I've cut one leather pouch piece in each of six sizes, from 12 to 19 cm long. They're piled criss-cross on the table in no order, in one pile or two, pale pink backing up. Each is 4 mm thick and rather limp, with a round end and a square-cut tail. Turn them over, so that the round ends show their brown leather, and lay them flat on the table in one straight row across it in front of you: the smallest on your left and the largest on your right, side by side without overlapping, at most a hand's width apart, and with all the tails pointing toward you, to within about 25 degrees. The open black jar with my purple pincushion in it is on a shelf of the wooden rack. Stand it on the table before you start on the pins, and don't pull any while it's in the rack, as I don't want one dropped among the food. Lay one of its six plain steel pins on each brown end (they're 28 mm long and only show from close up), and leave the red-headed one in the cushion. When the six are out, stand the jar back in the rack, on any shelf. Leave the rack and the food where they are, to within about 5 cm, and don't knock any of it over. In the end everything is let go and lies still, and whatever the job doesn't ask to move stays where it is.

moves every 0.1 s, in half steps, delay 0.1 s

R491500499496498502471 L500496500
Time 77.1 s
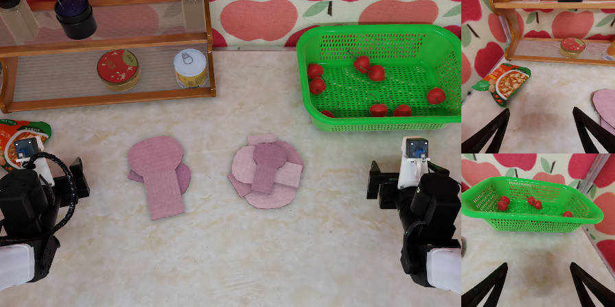C561 R582690350509542590599486496094 L410692350483546587598498520094

R481502500491498507471 L500490500
R455502501481496517485 L503478499501500498483
R430494505474494524500 L504466500502502497483
R397492504457496533500 L518456497507506488491
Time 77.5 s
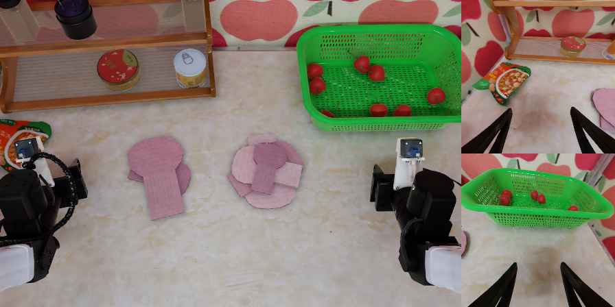C561 R578692350506549587599489499066 L410692349483547587598498520082

R379506496440498539500 L532454493511512478500
R360522484421504539500 L562456486513522459500
R357540471407510535500 L584462476515530444500
R352558459394518525500 L617464460511544423500
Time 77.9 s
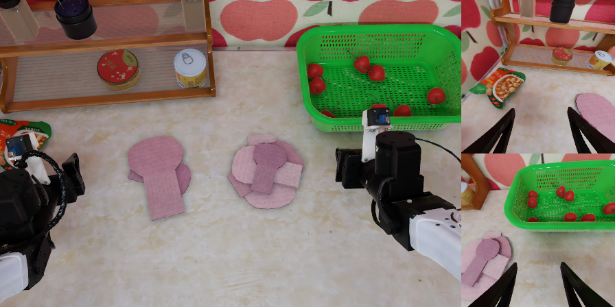C561 R556686356490565575599508506066 L414684348492541591598487515078

R357564447389524515500 L641458451507556406500
R366556439391528503500 L663442446500568395500
R378546435396530491500 L677432438492578388500
R405538432408530482500 L687428432479588390500
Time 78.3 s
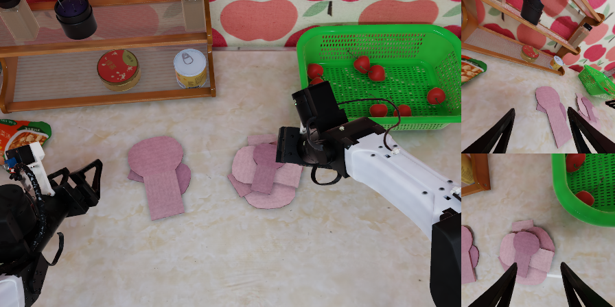C561 R528690357485590540598518496066 L432678341530533590584446492078

R429532432421528476500 L691424425470594394500
R465526430435524476500 L686420422459600405500
R487518436449520476500 L679414423452602416500
R509512442463514480500 L659406429454596433500
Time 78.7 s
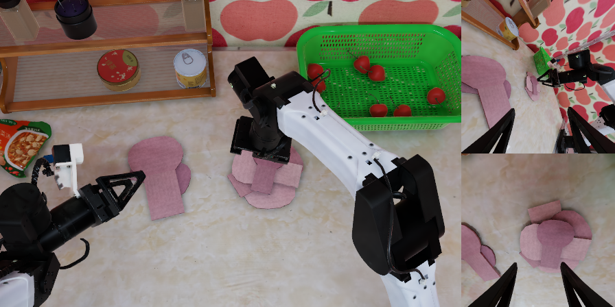C561 R511694356492599512598510483066 L460671332577518561539410478078

R516508454474510485500 L640410432456592448500
R516508461481506489500 L610424440460578465500
R512506472486504492500 L589440448465566477500
R508506479490502494500 L560456459473550486500
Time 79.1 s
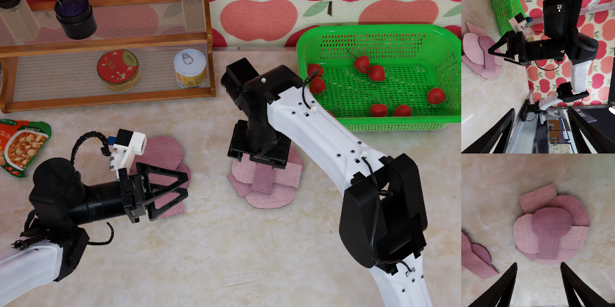C561 R512694352497600503597503478066 L482660324598504520506401491078

R506506482491502495500 L542470469482536491500
R504506486493502496500 L520480482489522496500
R501506491495500497500 L512488488495514497500
R499504495 L506490494499510497500
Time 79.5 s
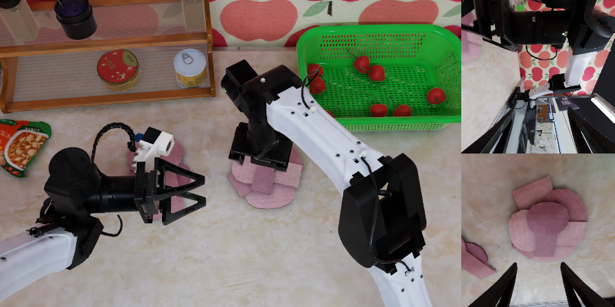C561 R512695350499600500597501476066 L488657320600501504501400502078

L507490497501508498500
L505490499504506498500
L504490500505504499500
L504492500
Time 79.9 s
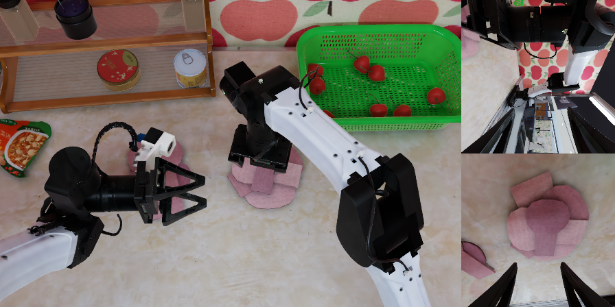C561 R512695349500600498597500477066 L488656319600500502500400503078

L503496499
hold
hold
hold
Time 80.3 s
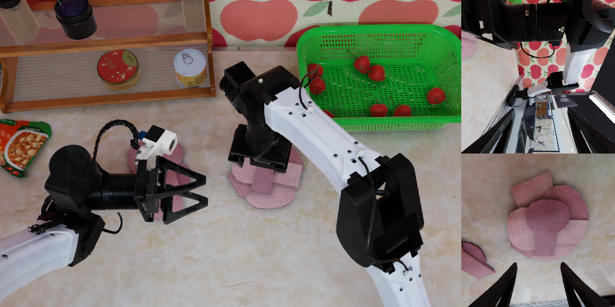C561 R512695349500600498597500477066 L489655319600500500500400501078

hold
R504508500
R510518499
R514538497
R515548498
R508540507505502503500
R500526516510500506500
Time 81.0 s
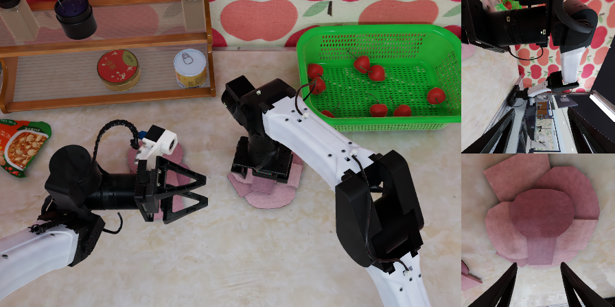C561 R514704346503600494597496477066 L489655319600500500500400501078

R498514520512500507500
R501514514509500505500
R504510509507500504500
R506514506
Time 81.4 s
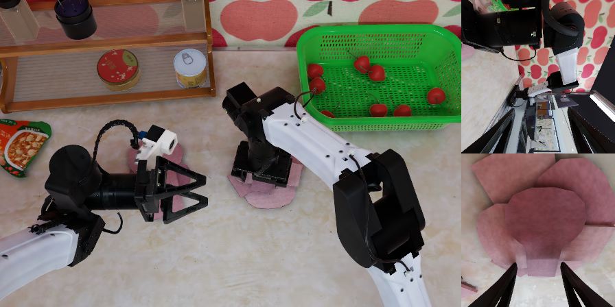C561 R514707347501600496597498477066 L489655319600500500500400500078

R507514504
R508514502
R508512502
R508512502
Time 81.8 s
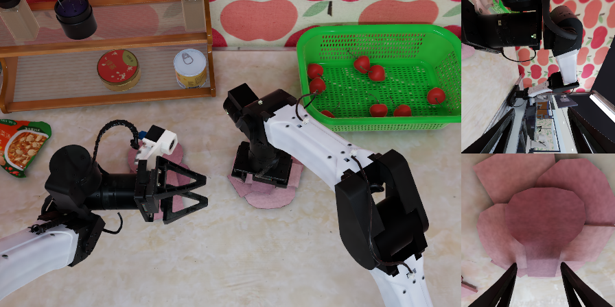C561 R514707347500600497597499477066 L489655319600500500500400501078

R508512502
R508512502
R508512502502500501467
R508512502500500500467
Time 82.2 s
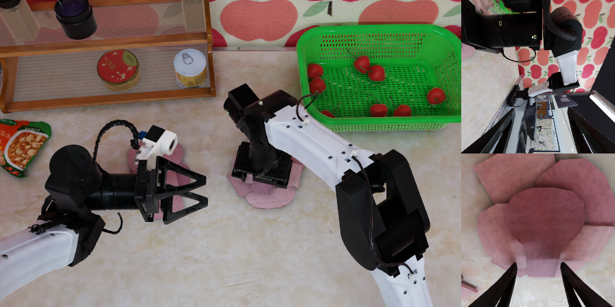C561 R513707347499600498597501477058 L489655319600500500500400501078

R516510500499500495482
R518510497498500492490
R518510497498500492490
R518510497498500492490
R518510497498500492490
R518510497498502492490
R518510497498502492490
R518508497498502492490
R518496497498502492490
R518484497498502492490
R516454496499502495490
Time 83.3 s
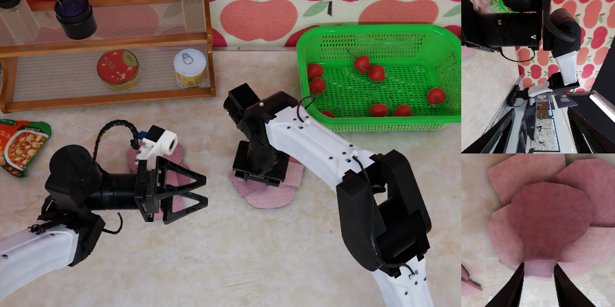C561 R512707347496600500597504477043 L489655319600500500500400501078

R516422496
R509394489505508508490
R494372487512512523490
R481374473519518546490
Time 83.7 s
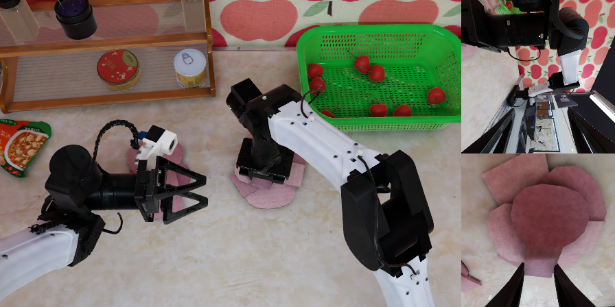C561 R515702346499600498597501476043 L489655319600500500500400501078

R469378463526524566490
R453386458532526591490
R433386465538526609490
R415376470542518625490
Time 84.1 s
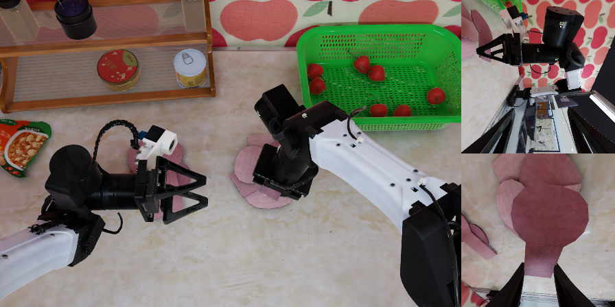C561 R518691335476597505591524466043 L489655319600500500500400501078

R405362476545510636490
R400348476544494638490
R401336474546480637490
R406326470548466626490
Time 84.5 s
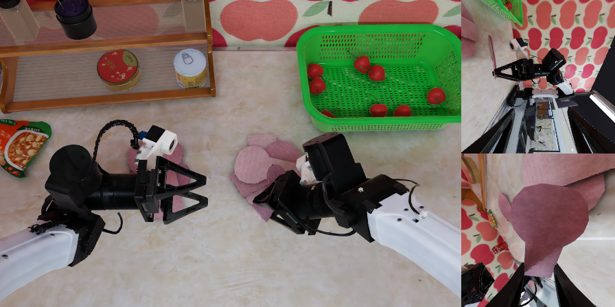C561 R512685324432570520561570463043 L489655319600500500500400501078

R417320460550454616490
R431322456550450600490
R445330456552450585490
R460358458545454564490
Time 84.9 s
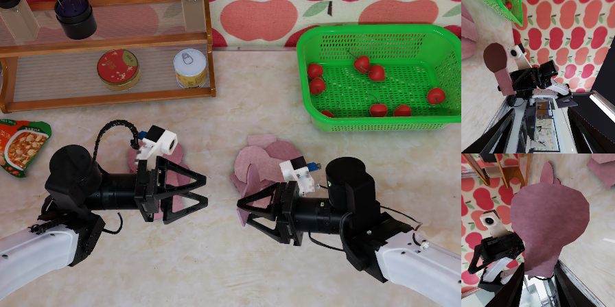C561 R503675319407533518528593476043 L489655319600500500500400501078

R470384457539460549490
R479406464533470534490
R485426470525476524490
R491444476520482517490
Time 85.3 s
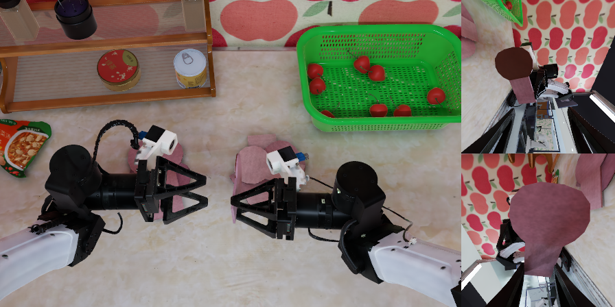C561 R499662316400507507507599491043 L489655319600500500500400501078

R491454480516486512490
R491460483514488511490
R492464486513490510490
R491466488512492507490
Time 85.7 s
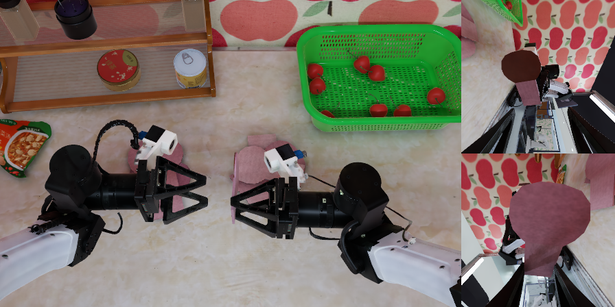C561 R499660314400504504504600494043 L489655319600500500500400501078

R493474491509494505490
R495480497507496504490
R497482501505498503490
R499486502
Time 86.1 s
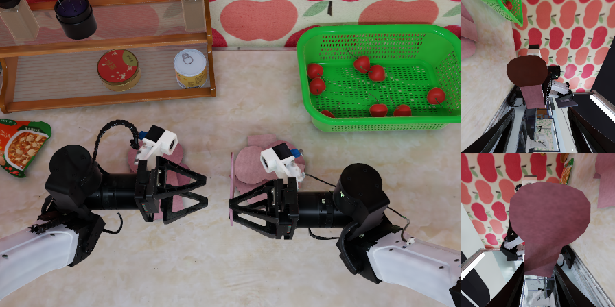C561 R498658313400501500501600498043 L489655319600500500500400501078

R499492502
hold
hold
hold
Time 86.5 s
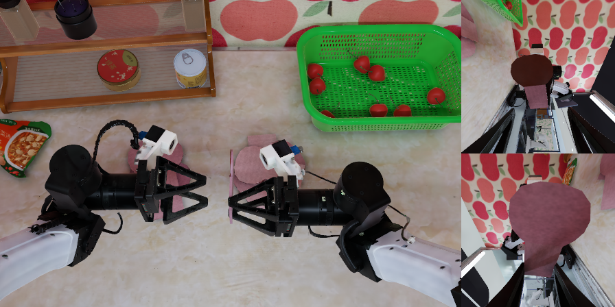C561 R498656313400501500501600500043 L489655319600500500500400501078

hold
R500504500
R500504500
L510502503496500500500
L520502505491500499500
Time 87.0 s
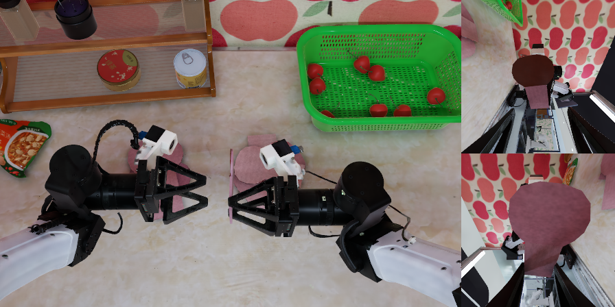C561 R498656313400501500501600500043 L489655319600500500500400501078

L534504509485500498500
L543502514481498496500
L537498515484496495500
L530494513491496495500
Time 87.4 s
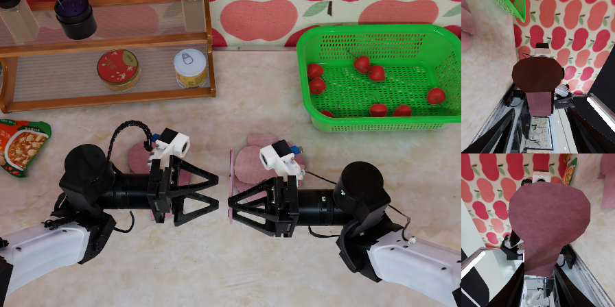C561 R498656313400501500501600499043 L493657319600500498500400508078

L522490511498494496500
L523490509
L522494506
L521500508
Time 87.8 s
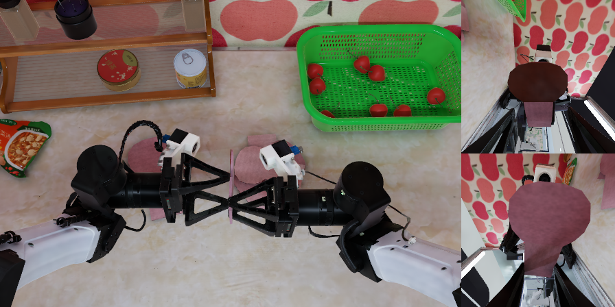C561 R498656313400501499501600499043 L498656320600499499499401512078

L514506508501496498487
L509508508501498498487
L503502507504498498460
L502498504504498498466
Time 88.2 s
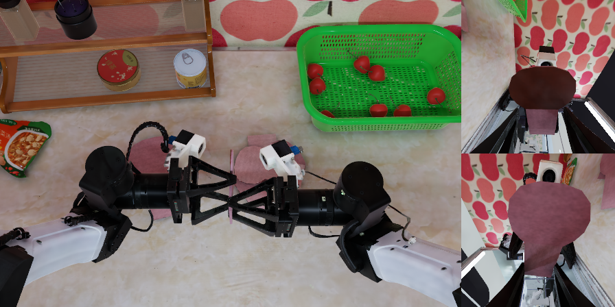C561 R498656313400501499501600499043 L500658320600499500499401513058

L502494504504498498482
L501496503501498498492
L501496503503498499492
L501496503501498498492
hold
L501496503
R502500501502500501523
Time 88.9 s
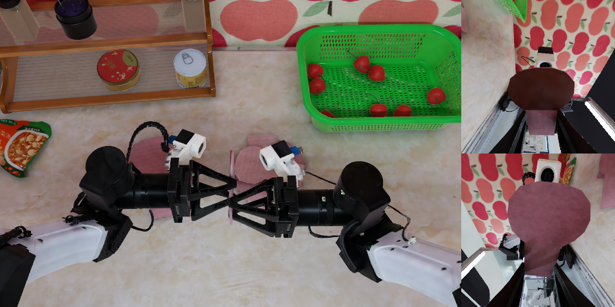C561 R498656313400501499501600498043 L500658321600499500499401513041

R500500500502500501523
R500500500502500501516
hold
R500504500 L499504497
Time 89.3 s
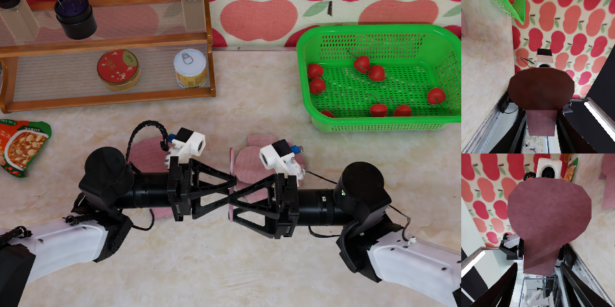C561 R498656313400500500500600500065 L501657321600498501498401512041

R500504500 L499504497
R513506501 L492506498
R525506501 L483506497
R544510508502506497500 L459512494501494503490
R562510514508510495500 L436518490500488507490
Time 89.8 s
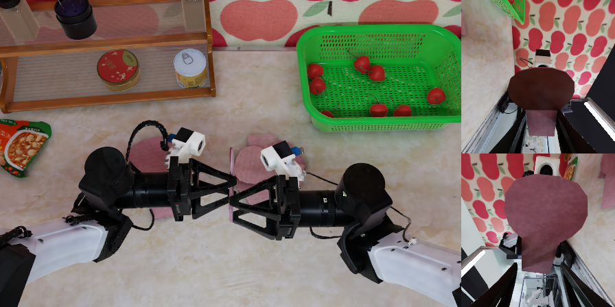C561 R498656312400500499500600500065 L501657321600498501498401512041

R559518526517518487500 L416528485502474515490
R546532532525522478500 L413526478508466521490
R535554547532526461511 L402544472510456541490
R534572560539530446511 L389570476507444558490
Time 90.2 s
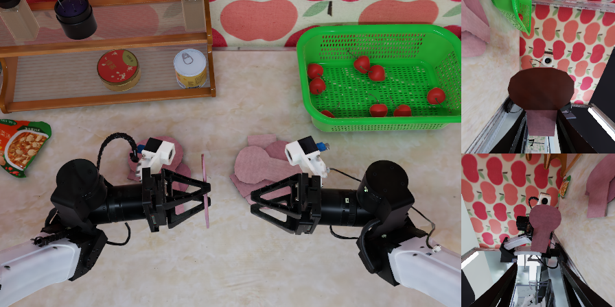C561 R507658315400505508506599510067 L489660319599504515502401510041

R541584580549528422506 L366598474501444584490
R548592591556522403500 L354626467491446604490
R555604591556502382500 L342652457477462624490
R563620582552486366500 L330656445469474642490
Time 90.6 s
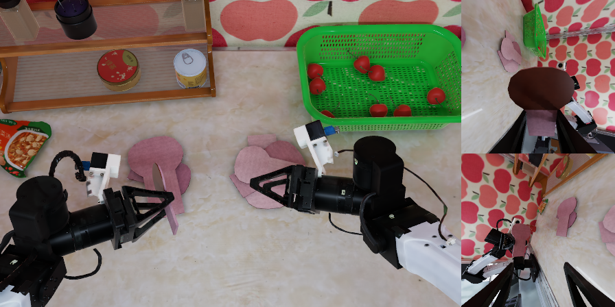C561 R510664328408531526538586533075 L472665318585530544530405506041

R569640571539458353500 L318646434459500650490
R578646556527438346500 L313640419450522654490
R579634540512414351500 L327634411440540636490
R581620525501402358500 L345626405432552618490
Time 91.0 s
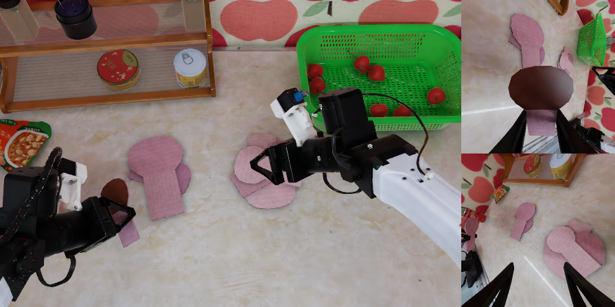C561 R515678347439573530572536559075 L449681316544579542581444520041

R580602506487400378500 L371614412437552590490
R579584493476404395500 L395594430448550567490
R573564478470420417500 L426580449462538545490
R564546475469434435500 L448572462474528529490
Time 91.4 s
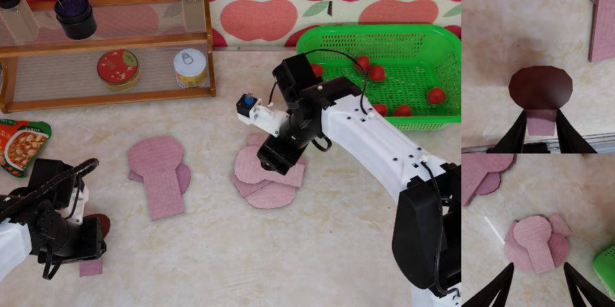C561 R521691357478596514548498587075 L433700308510599509599489509041

R552530463471456455500 L467554469484516516490
R539518462475472469500 L477540472489508510490
R530514462480484479500 L484522476492504505490
R522512467483490485500 L487512478493502503490
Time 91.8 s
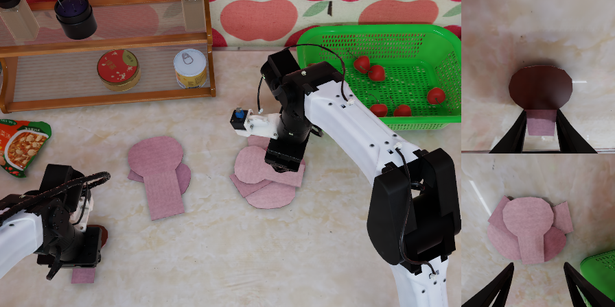C561 R525695357495600506528495596075 L429708307502600503600498501041

R517512471484494488500 L489508475491502504490
R516512473485498491500 L490508471489500503490
R514512476486498492500 L489508468487500502490
R510508480490500494500 L490508466487500502490
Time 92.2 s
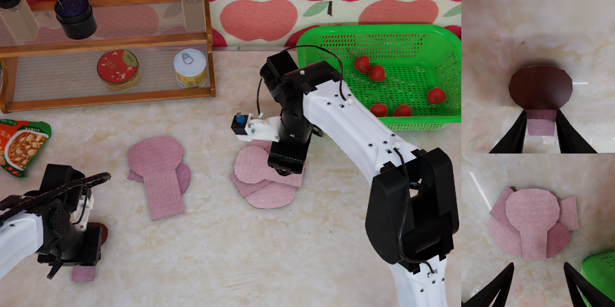C561 R527695355499600503525498597075 L428708308501600505600499500041

R505504487493500496500 L491506469489500503490
R501500494 L495504474490500501490
L496500484495500501490
L498498492
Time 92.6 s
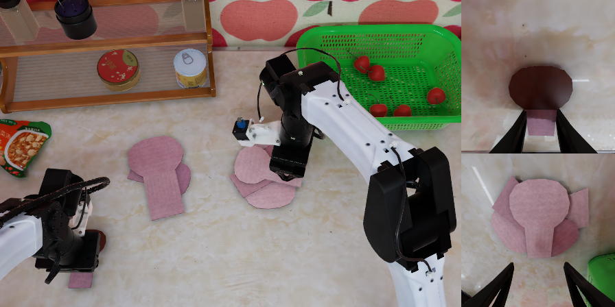C561 R528696353501600499525501597075 L427709304500600501600500500041

hold
hold
hold
L501498503
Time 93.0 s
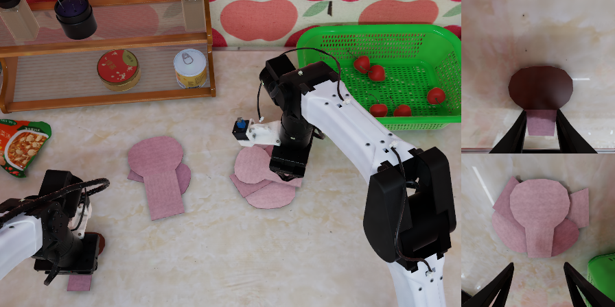C561 R528696353501600499525501597075 L427710303500600499600500500041

L501498503
L501498503
L501498503
hold
hold
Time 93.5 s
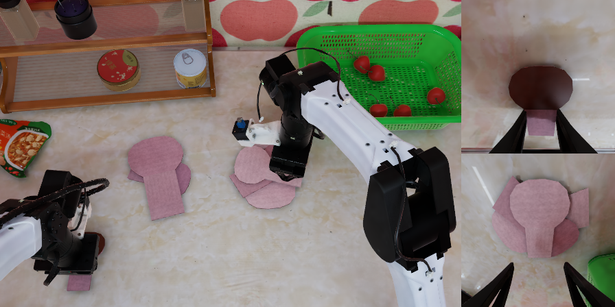C561 R528696353501600499525501597075 L427709303500600500600500500041

hold
R501510503 L501500503500500500530
R502518504501498503500 L501500503500500500530
R504538505 L501488503500500500520
R507558504 L501476503
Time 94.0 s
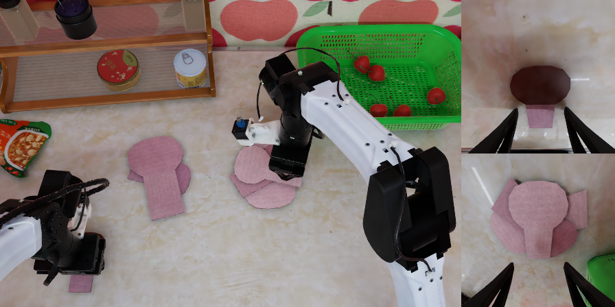C561 R528697354501600500525500597075 L427709303500600500600500500068

R508562502 L501442503
R505556503 L500412507
R502544504 L503394507503500499520
R503536502 L504392498499498497520
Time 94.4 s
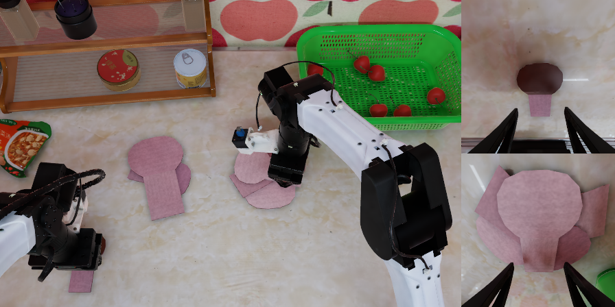C561 R528705353501600499524501597075 L427701305500600502600500500073

R504530500 L521412489504496486511
R508528495 L537428492513494475500
R507520492 L570438500530492453500
R508514491 L596438515544490433500
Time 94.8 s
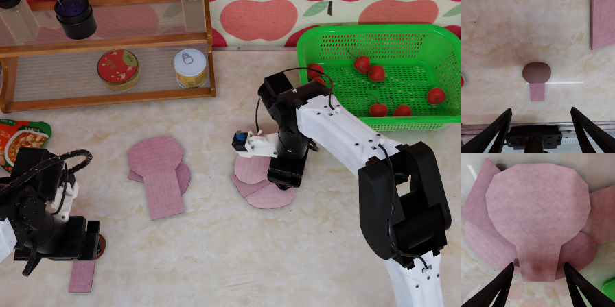C561 R528708353501600500524500597075 L429687306505599510600495501088

R508510491 L629432530557498408500
R509510489 L654422545566508390500
R509510489 L672406558568526378500
R509510489 L681388564570542374500
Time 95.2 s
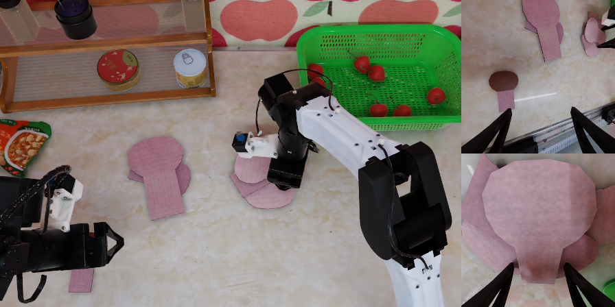C561 R528708353500600500524500597075 L445680306541584535590457497088

R509510489496498500468 L684370566570564379500
R511510490496498500468 L684354558571580384500
R507508484493498500483 L666350550570586402500
R506508482493498500491 L655354537570592414500
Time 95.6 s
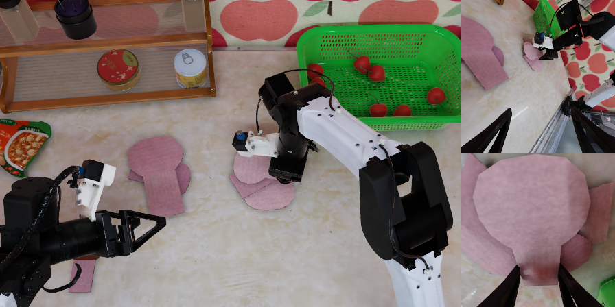C561 R528708355500600502524498597053 L467672315582544538556423470088

R506508482491498499491 L633364519566588428500
R506508482491498499491 L614374508564582440500
R505494484491498499490 L579386500556564457500
R505482484492500498490 L547404491551544470500
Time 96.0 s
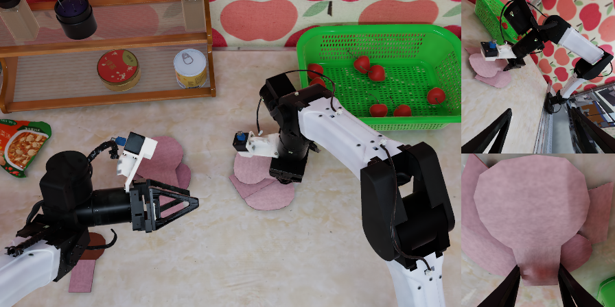C561 R528708355499600503523497597053 L485663321598513514519417447088

R505452484494502499490 L518426481539526481500
R503422483495504501490 L510454483526518488500
R492394486504512512490 L510470487518514492500
R480370495518522525490 L509476489515512495500
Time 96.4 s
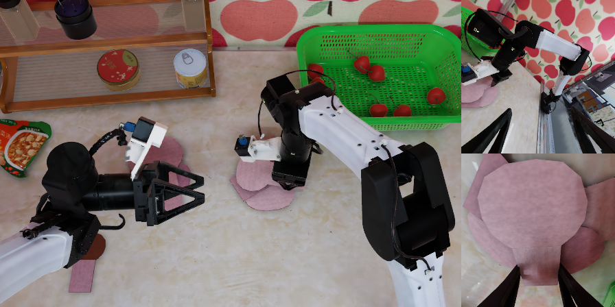C561 R529707350501600495523505597053 L488655320600503505505424435088

R466366491532540544490 L510480492512510496500
R456376483539554560490 L508484495511508497500
R439390478538566585490 L504490498508506498500
R419394487540574605490 L502498501
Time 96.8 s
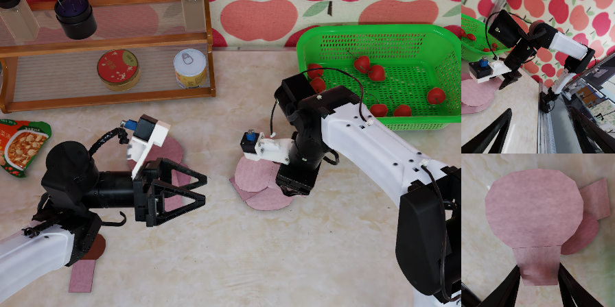C561 R528694339484599499536506593053 L489653319600501501501428431088

R403386491533572624490
R393368497529564638490
R385350501519546644490
R385336497512528647490
